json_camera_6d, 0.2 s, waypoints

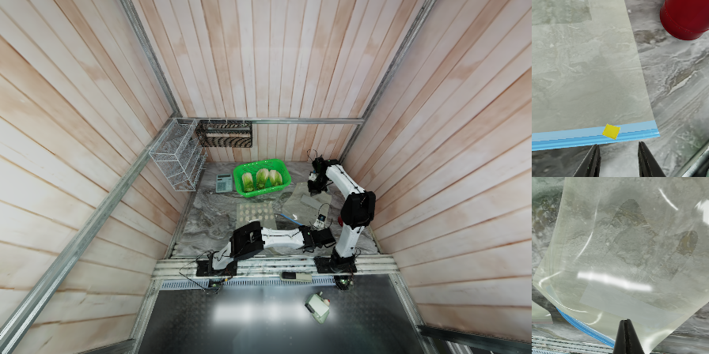R 275 105 892, -15 67 73, 99 10 12, 0. L 269 304 802, 43 14 89, 82 35 -45, 32. Camera 886, 0 -63 -77
{"right": {"position": [0.275, 0.105, 0.892], "rotation": [-0.003, -0.738, 0.675, 0.988, 0.102, 0.115], "gripper": 0.000}, "left": {"position": [0.269, 0.304, 0.802], "rotation": [0.376, -0.926, -0.037, 0.823, 0.353, -0.446], "gripper": 0.032}}

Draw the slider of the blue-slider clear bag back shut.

{"right": {"position": [0.278, 0.064, 0.907], "rotation": [-0.011, -0.815, 0.579, 0.987, 0.083, 0.136], "gripper": 0.000}, "left": {"position": [0.270, 0.295, 0.810], "rotation": [0.376, -0.926, -0.045, 0.819, 0.354, -0.451], "gripper": 0.033}}
